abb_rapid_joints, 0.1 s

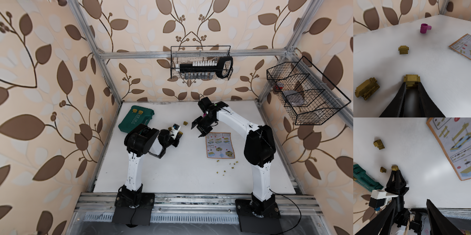R joints 32 121 106 -62 -20 77, 363 -9 133, 1 42 -91, -68 -67 -31, 60. L joints -22 123 39 56 12 7, 415 102 13, 73 -52 -45, -58 -81 1, 24. Camera -135 51 881, 63 7 -78, 7 -100 -4
T_ROB_R: MoveAbsJ [31.8,120.7,106.4,-61.5,-20.1,77.3], vmax, fine, tool0;
T_ROB_R: g_MoveTo 60.2;
T_ROB_L: MoveAbsJ [-22.2,123.2,39.0,55.6,12.0,6.7], vmax, fine, tool0;
T_ROB_L: g_MoveTo 24.3;

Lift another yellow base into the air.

T_ROB_R: g_MoveTo 60.4;
T_ROB_L: MoveAbsJ [-25.3,114.7,34.9,51.7,9.0,9.9], vmax, fine, tool0;
T_ROB_L: g_MoveTo 0.0;
